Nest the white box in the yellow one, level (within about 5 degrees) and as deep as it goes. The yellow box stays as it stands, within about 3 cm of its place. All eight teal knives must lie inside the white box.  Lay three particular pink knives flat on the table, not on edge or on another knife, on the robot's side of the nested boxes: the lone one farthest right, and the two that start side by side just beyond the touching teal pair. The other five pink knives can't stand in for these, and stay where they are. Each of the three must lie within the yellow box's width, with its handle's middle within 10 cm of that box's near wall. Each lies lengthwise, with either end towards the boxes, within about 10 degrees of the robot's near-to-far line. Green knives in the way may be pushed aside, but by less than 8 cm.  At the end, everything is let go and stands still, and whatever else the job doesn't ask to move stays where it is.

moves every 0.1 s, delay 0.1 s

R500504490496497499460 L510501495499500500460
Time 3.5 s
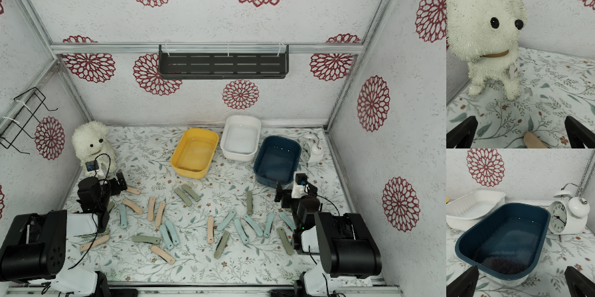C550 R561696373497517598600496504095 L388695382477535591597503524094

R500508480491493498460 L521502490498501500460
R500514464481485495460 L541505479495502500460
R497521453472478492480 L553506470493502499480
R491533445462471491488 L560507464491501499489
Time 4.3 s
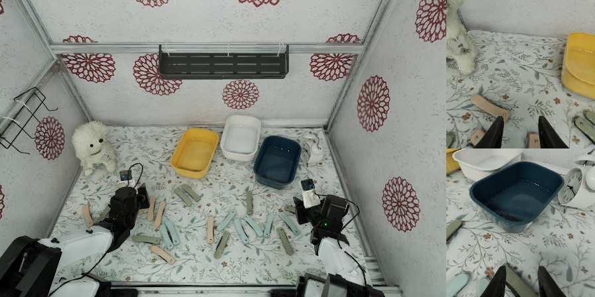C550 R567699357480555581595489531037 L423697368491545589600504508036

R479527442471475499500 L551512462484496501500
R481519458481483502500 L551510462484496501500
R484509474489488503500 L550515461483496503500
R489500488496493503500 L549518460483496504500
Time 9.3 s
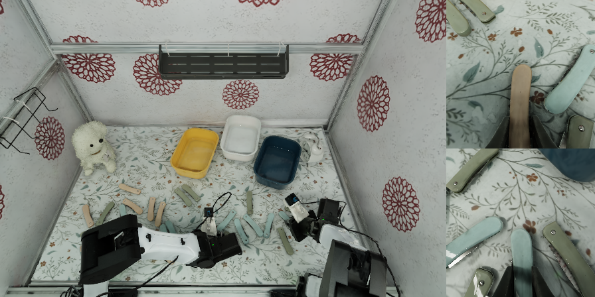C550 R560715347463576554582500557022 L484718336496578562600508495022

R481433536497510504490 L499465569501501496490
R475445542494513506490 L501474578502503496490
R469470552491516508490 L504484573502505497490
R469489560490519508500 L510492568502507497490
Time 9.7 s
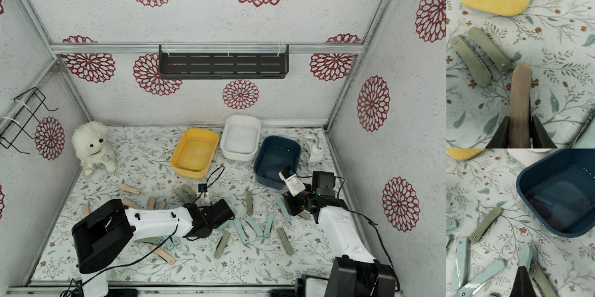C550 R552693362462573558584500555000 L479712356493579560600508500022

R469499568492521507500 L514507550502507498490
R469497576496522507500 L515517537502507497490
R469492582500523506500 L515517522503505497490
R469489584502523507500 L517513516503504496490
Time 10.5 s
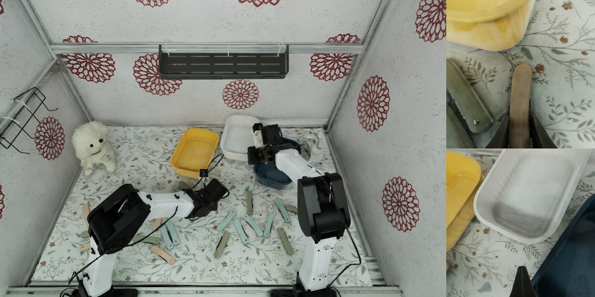C550 R526693409470574560595517527000 L478719373497579562600507495022

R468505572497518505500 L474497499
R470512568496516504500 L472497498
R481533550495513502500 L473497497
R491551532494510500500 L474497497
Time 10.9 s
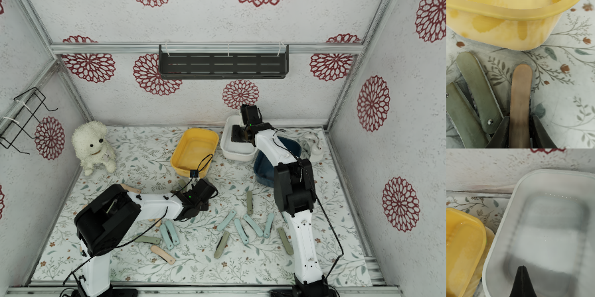C550 R513694435472570565596523516000 L470719373498578562600506496022

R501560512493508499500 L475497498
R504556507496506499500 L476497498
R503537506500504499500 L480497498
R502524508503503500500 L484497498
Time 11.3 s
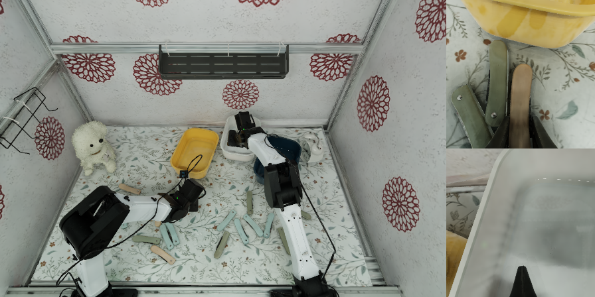C550 R512711439476576561597524508000 L461719372498579562600506496022

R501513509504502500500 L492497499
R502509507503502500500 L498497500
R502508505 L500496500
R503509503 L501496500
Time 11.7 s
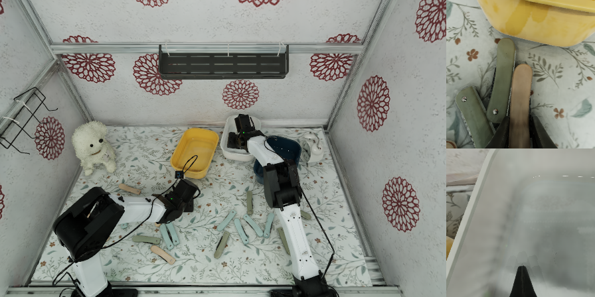C550 R511714441476574563597524509000 L457719372498579562600506495022

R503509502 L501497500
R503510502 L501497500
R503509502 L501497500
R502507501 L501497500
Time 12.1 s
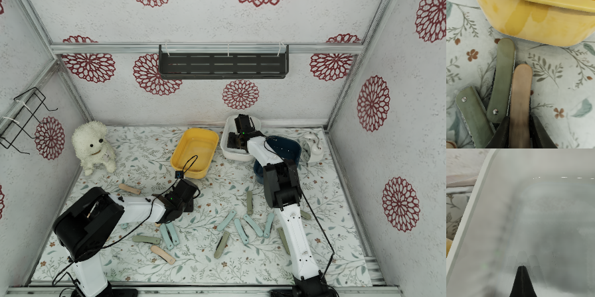C550 R511715441476574563597524508000 L457719372498579562600506495022

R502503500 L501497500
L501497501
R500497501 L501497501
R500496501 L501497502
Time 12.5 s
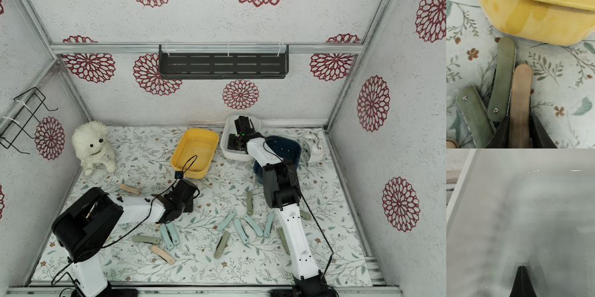C550 R512717441477574563597524507000 L457719371499579561600506494022

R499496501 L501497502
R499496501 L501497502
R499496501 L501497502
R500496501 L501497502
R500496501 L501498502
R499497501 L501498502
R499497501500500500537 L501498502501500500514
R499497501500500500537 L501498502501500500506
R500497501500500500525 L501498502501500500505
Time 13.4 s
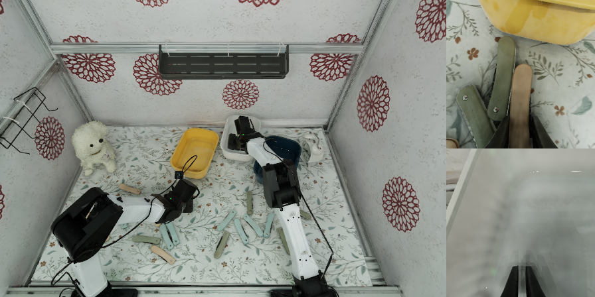C550 R512716441477574563597524507023 L457719371499579561600506494027

L501498502
R501504498 L501498502
R500503498 L501498502
R500502499 L501498502
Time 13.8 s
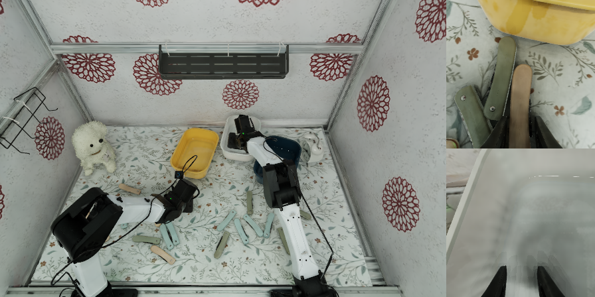C550 R512715441477574564597524507036 L457719371499579561600506494028

R500490497 L503484505504500497500
R500476495 L506470507508500495500
R499450491 L507453509511500491500
R498423488502499500500 L507445509513499490500
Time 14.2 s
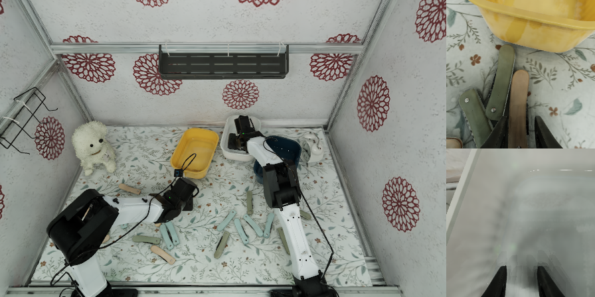C550 R512716440478576561597523506036 L458714372501577564600503494028

R506410471505496499500 L492457500508499494500
R515406454507493498500 L478473490501498499500
R527429435507489497500 L454498476494496505500
R533454432508487496500 L437520463487496510500
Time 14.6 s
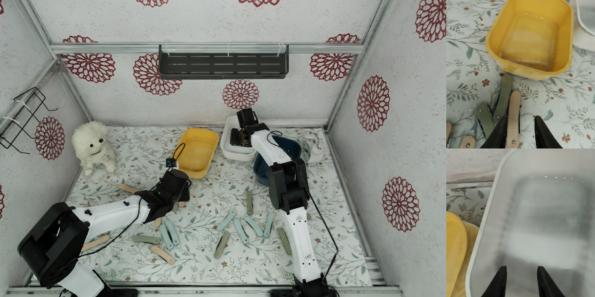C550 R515698429478578559597521508036 L456697373507568573600494496028

R538479432508485496500 L433532458485497511500
R539490435507484495500 L439532459485498510500
R536488435509482496500 L457525468489500506500
R533481436511481496500 L470520475492502504500
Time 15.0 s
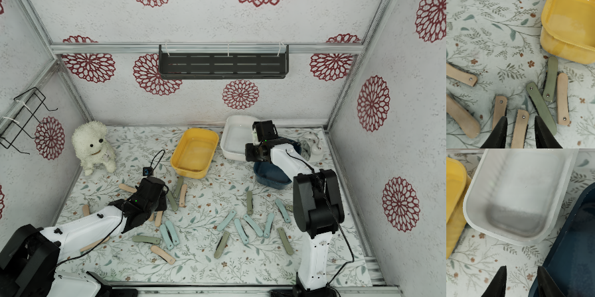C550 R529695404477580556597516518036 L435701364496574567600503504028

R532482434512480496500 L486516483494503502500
R532487433511479496500 L495513489494504501500
R531498432509479495500 L501511493495503501500
R530506430507479495500 L501510494496502501500
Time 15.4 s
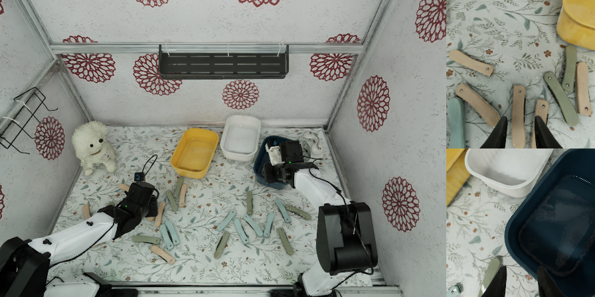C550 R543693382473578557594510532036 L429703360494576565600505503028

R529515429507479495500 L501509494496502501500
R528520427506480496500 L501509494496502501500
R524525430504481496500 L501509494496501500500
R519527434504481497500 L500508495497501500500
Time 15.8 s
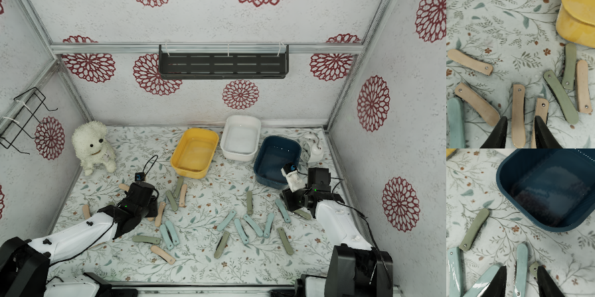C550 R557698360471577556590503543036 L429704360495577564600505502028

R510523448503483499500 L500507496
R503519459503485500500 L500505498
R494510476503487501500 L500503499
R489504485503490502500
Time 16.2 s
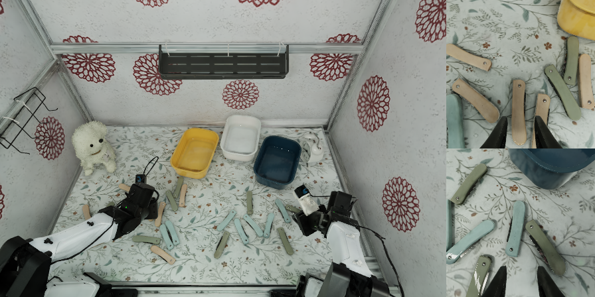C550 R565705345469578554587500550036 L429706358495578562600505501028

R488501491502492503500
R489501492502495503500
R490501492501496503500
R491501492501497503500
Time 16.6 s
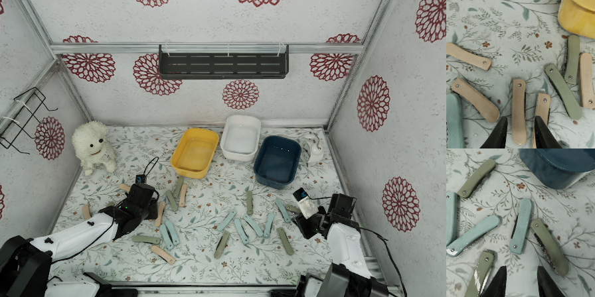C550 R564705344466577554584499554036 L429706358495579562600505501028

R492501494501497503500
R495501496
R497501498
hold
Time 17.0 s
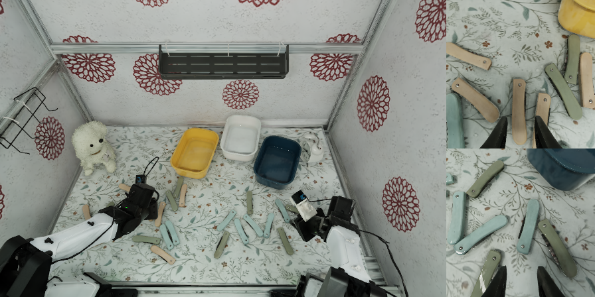C550 R562705343463576554582500557036 L429706358495579562600506501028

L500499501
L500498501
hold
R497509509499508500500 L499509506500499500506
R493518518499516500500 L497519511500499500506
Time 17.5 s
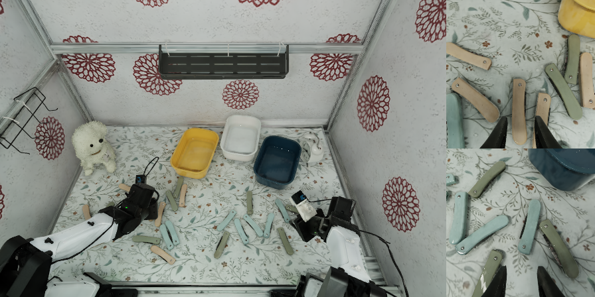C550 R562706343462575554582501557036 L429706358495579562600505501029

R491528526500522499500 L496530515
R497531534501528498500 L495534516501499500500
R506525535503525497500 L499525516503500499500
R511515535507520497500 L502516516505500498500
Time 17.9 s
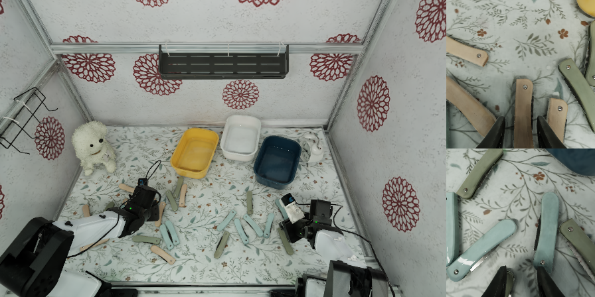C550 R555717345467579552588505547036 L427717360493581558600507502033

R514504527507515497500 L503504514505500498500
R512502516505510497500 L501501509503500499500
R509502507502507498500 L499500504
R507502505501505498500 L499501502
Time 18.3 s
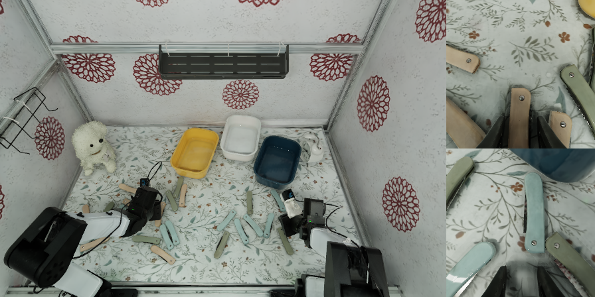C550 R556719351474576560593502537036 L428719363494579562600506503033

R506502504500504498500 L499501502
R505502504500504498500 L498501502
R505502503500504498500 L498501502
R503502501499503498500
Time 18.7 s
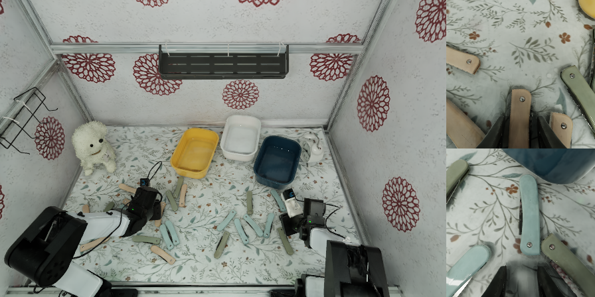C550 R557719352476575561594501535036 L428719364494578562600506503033

R502502500
R501501499
R501501498
hold
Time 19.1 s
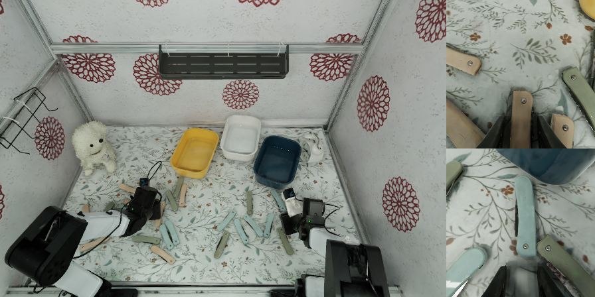C550 R558719353478576562594500533036 L428719364494578562600506503033

R500501498
R500501498
hold
R499501498
R499501498
R500501498
L500500499500500500466
R499501498 L500500499500500500466
L500500499500500500478
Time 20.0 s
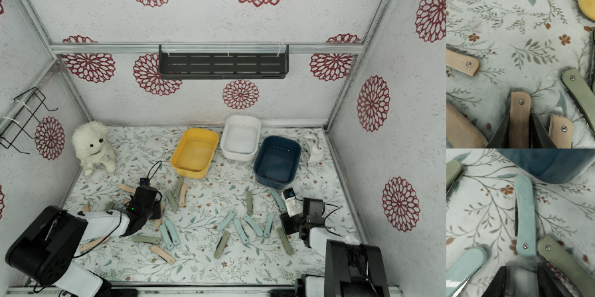C550 R558719353479576561594500533036 L428719364494578562600506503022

L500500499500500500478
L500500499500500500478
R500490499 L500490499
R500479498 L500479499
R496471515501498500500 L518469504500501500490
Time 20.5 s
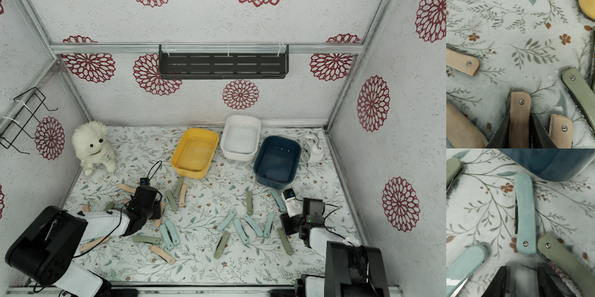C550 R558719351479578560594500533036 L428719364494579561600506502022

R492464538504497501500 L536461512502502499490
R488475555506496501500 L557469520503503499490
R486488558506497501500 L566483519502502500490
R489505545506498501500 L564499517500501501490
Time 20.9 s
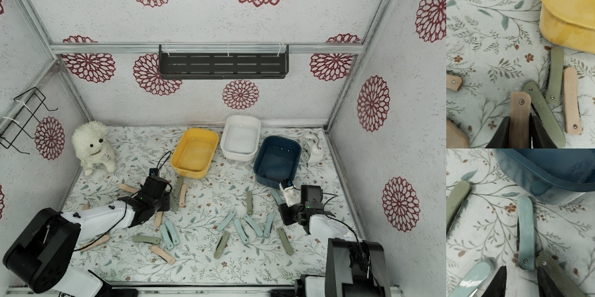C550 R555713359477580556593502536036 L441709369499578562600505497022

R493510539508500501500 L561503516500499501490
R496505533511500501500 L553500517502498500490
R497503528511500501500 L549499519503497500490
R498501518508500501500 L532509516503497500490
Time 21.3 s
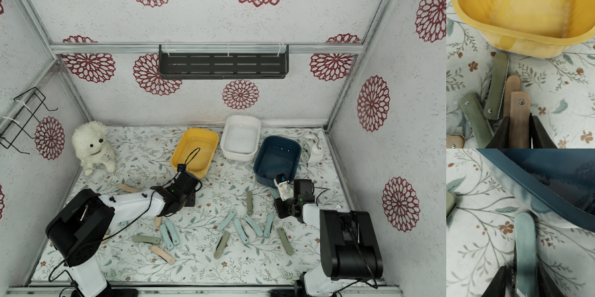C550 R553719366477580556593501537036 L462711374501580560599505492022

R498501511505500501500 L518519513503496501490
R498501506503500501500 L505520509503496501490
R498501505 L504515509504497500490
R498501505 L499502510506497498490
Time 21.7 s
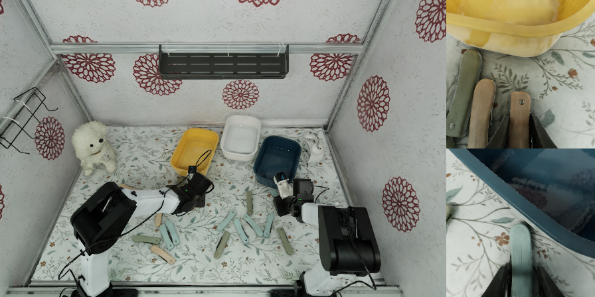C550 R553719369477578559593500536036 L468719376498581558599508492022

R498501504 L493498508505498498490
R498501503 L491498506504498498490
R498501501 L492498504503498499490
L494498502
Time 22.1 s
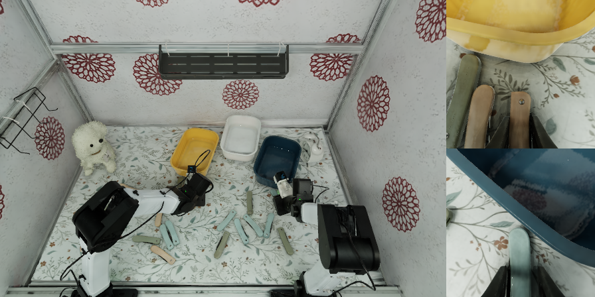C550 R553719370477576560593500536036 L468719378499579561600506494022

R499501499 L496498500
R499501499 L497498499
R499501499 L497498499
R499501499 L497498499
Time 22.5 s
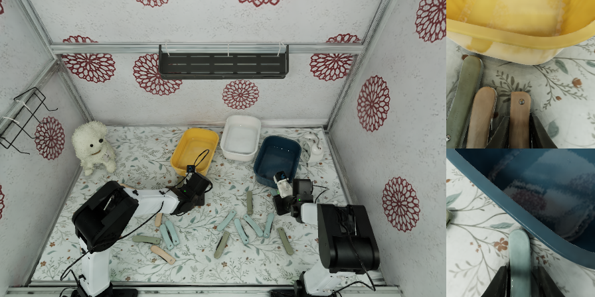C550 R553719370477576561593500536036 L467719378499579561600505494022

R499501498 L496498499
L497498499
R499501499 L498498500
R499501499 L499498500
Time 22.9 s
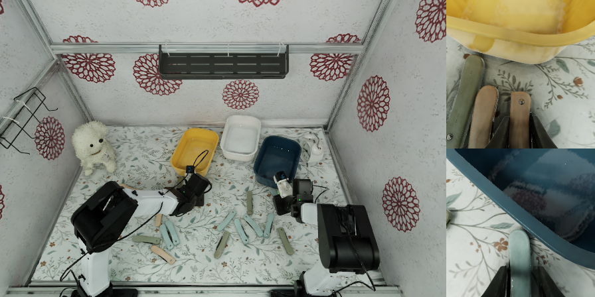C550 R553719370477576561593500536036 L467719378499579562600505494022

L499498501
L499498501
R499501499 L499498501
R499501498 L500498501
L500498501
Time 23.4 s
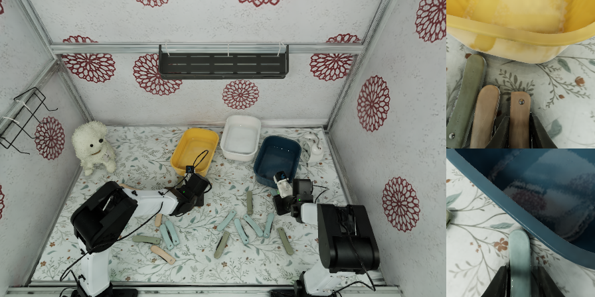C550 R553719370477576561593500536036 L466719377499579561600506494022

L501498501
L501498501
L501498501
R499501499499500500464 L501498501501500499514
R499501499499500500464 L501498501501500499506
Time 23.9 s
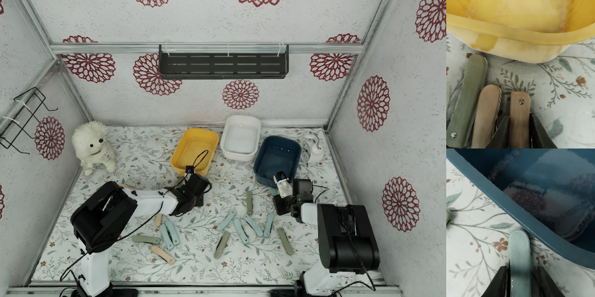C550 R553719370476576561593500536029 L466719377498579561600506494022

R501501499499500499478 L501498501501500499505
R502501499499501499478 L501499501
R502501499499501499478
R502501499
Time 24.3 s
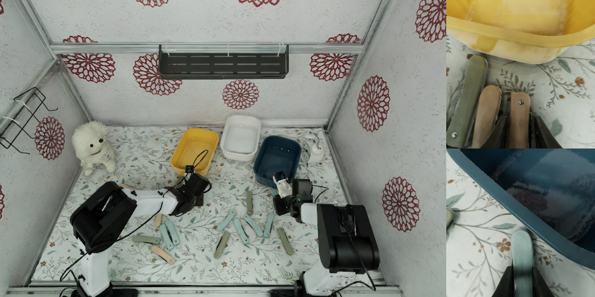C550 R553719370476576561593500537023 L466719377499579562600506494028

hold
R504492495 L503485503503500497500
R506484489 L505471506506500495500
R508464483 L507454508509500492500
R510445482 L507445508511500491500
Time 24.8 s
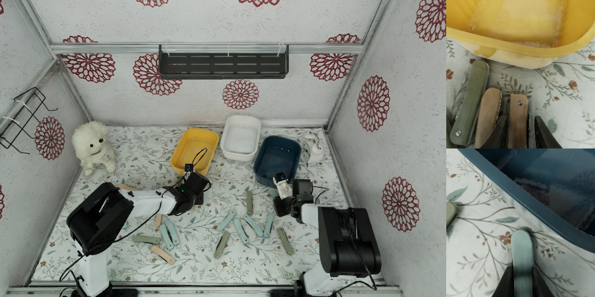C550 R552718367476578557593502537023 L467714378501577564600503495028

R509430494506500499490 L497456497507501494500
R507424505508499500490 L486470487502502499500
R504436511508499500490 L468494470496503504500
R502449509507499500490 L456511457492505507500
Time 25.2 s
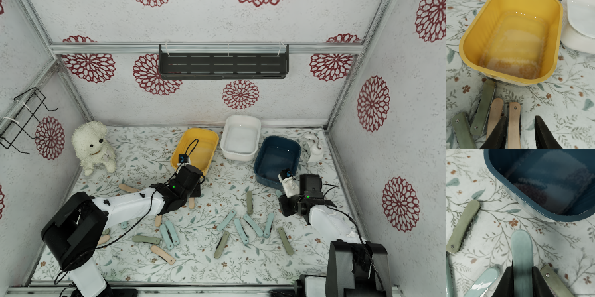C550 R554703362477580556593502536023 L465699378507569572600496495028

R501466507506499500490 L450521449490507508500
R501472510507499500490 L451521448490508508500
R502472515510499500490 L459517454491508506500
R502471518512499500490 L465515458492508504500
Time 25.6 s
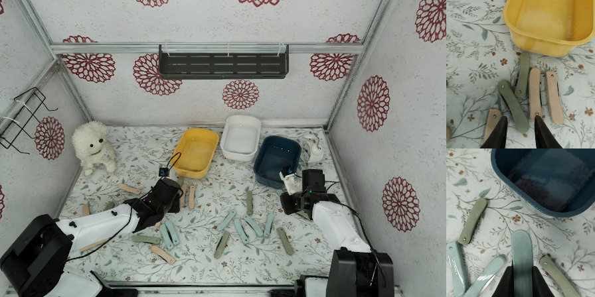C550 R554699359477583551593504536023 L447702363503574567600503492028

R502470521514499500490 L476514468493507503500
R502469522514499500490 L483513474494506502500
R502471521514499500490 L494511485495505501500
R501479516511499500490 L500509491495504501500
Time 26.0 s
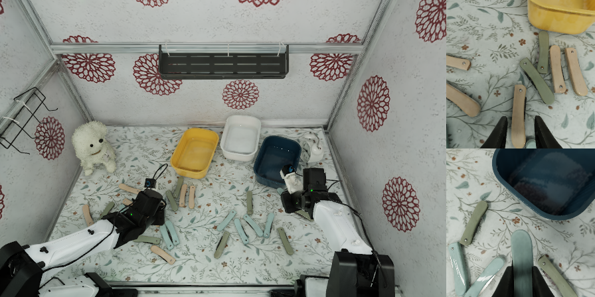C550 R555696360477581554593503536023 L438704354503576565599505489028

R500489509506500500490 L503507495496503500500
R500497504 L504507496496503500500
L504506496496503500500
L503506496497502500500
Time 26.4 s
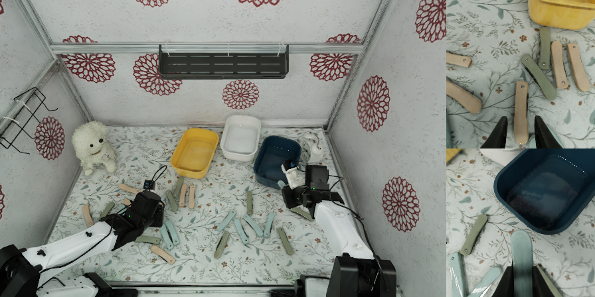C550 R555692363476576560593500537023 L437704353504577564599506487028

L503506497497502500500
L502505498
L501504498
L500502499
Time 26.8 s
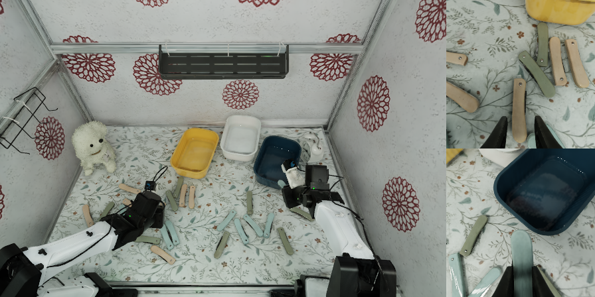C550 R555692364476576560593500537023 L438705352505578562599505486028

hold
R500502499
R500502499
R501502499
R495502510 L500510505500499500510
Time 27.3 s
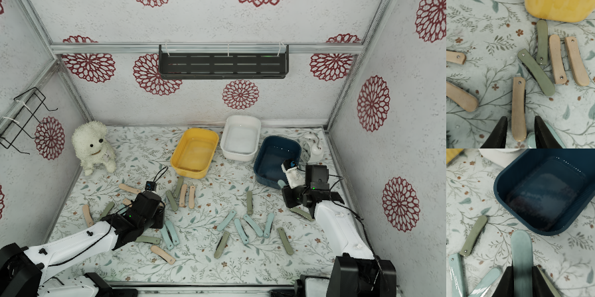C550 R555692364476576561593500537023 L438706352505578562599505485028

R488502520499502501490 L500520510500499500510
R476501540499504503490 L500530514501499500506
R467499555501507504490 L501532516
R463498568501510506490 L504522517504500497500
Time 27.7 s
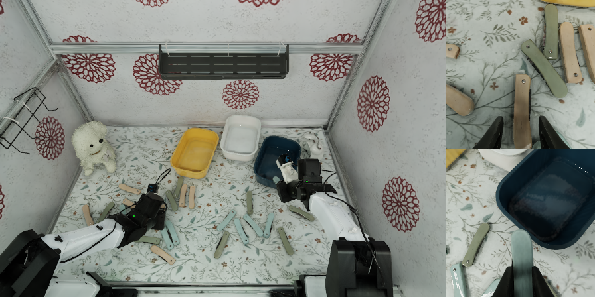C550 R550693371475578558593502537023 L437714353502581558599508486037

R463497572502513507490 L506513517506501496500
R464496572501514508490 L507501515507501496500
R464497571501515508490 L504500508504501498500
R463498570500515508490 L502500503
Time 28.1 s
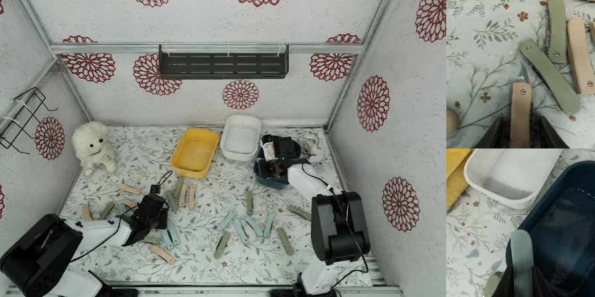C550 R536693394474576560595509530023 L437719357504579561599506486037

R463501568499515508490
R464504565497515507490
R464507562496514507490
R467517558495513506490
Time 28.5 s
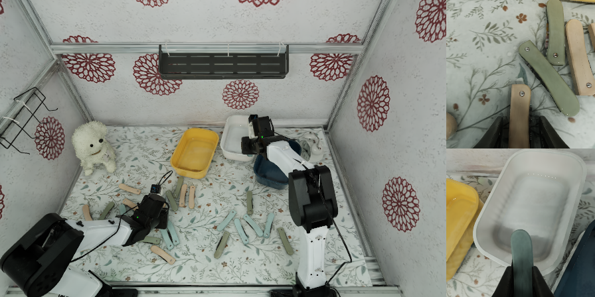C550 R522692419474572564597517519023 L438719357504579561599506485037

R470528555494511505490
R482547539493509502490
R493561525492507500490
R502565509492505498490
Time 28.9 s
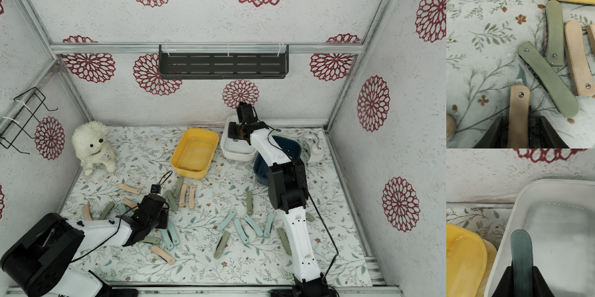C550 R511697439474570567596525512023 L438719357504579562599506485037

R504557506494503498490
R504539506498502498490
R503525508
R502512508
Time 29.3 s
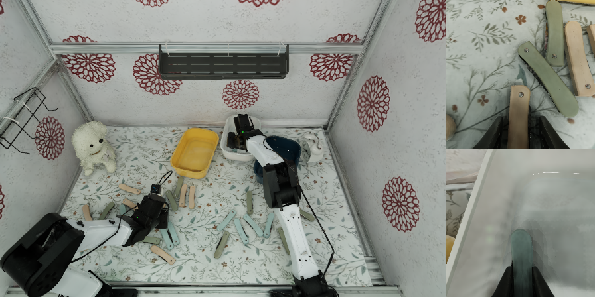C550 R511714440477575561597524507023 L438719357504579562599506485037

R502507507
R501506504
R501507503
R502508502
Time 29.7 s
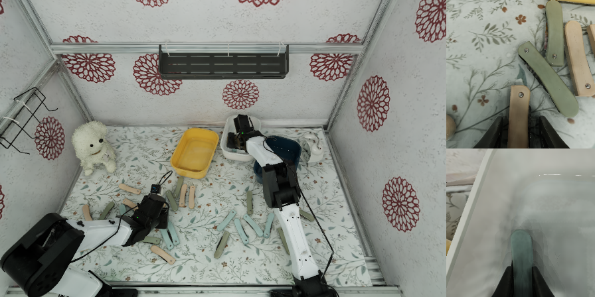C550 R511715441476574563597524508023 L438719357504579562599506485037

R503508502
R502508501
R501507500
R501505500
